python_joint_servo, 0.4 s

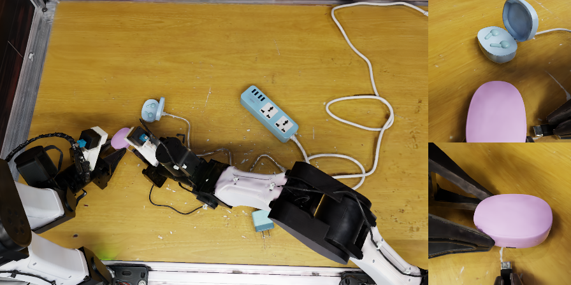R joints 61 140 84 28 -2 5, 287 247 15, 39 79 -47, 87 -48 -9, 8. L joints 28 101 15 42 55 39, 298 307 20, 74 -54 -41, -58 -81 1, 37. Camera 49 59 793, 33 2 -95, 3 -100 -1
right.servo_j([1.073, 2.436, 1.470, 0.486, -0.030, 0.091])
right.gripper.move(0.008)
left.servo_j([0.487, 1.767, 0.259, 0.726, 0.959, 0.679])
left.gripper.move(0.037)

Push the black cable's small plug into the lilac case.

right.servo_j([1.073, 2.434, 1.477, 0.485, -0.016, 0.098])
right.gripper.move(0.001)
left.gripper.move(0.030)
